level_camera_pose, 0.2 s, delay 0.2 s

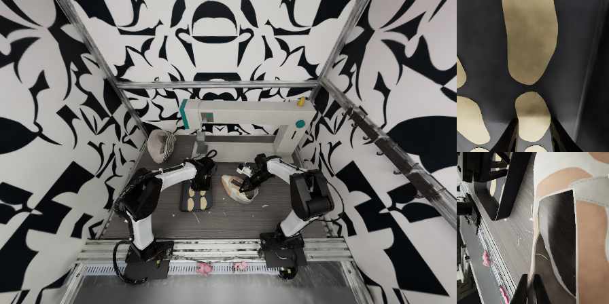R 76 715 310, -68 69 -25, 54 70 47, 5. L -143 786 344, 0 100 1, 100 0 4, 32. Camera 802, 0 78 62, 100 -1 0
R519679328432569475554570547005 L464696336500600501600500504032

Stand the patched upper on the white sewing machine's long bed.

R517677331428568485557570543000 L462689335495600502600505500026
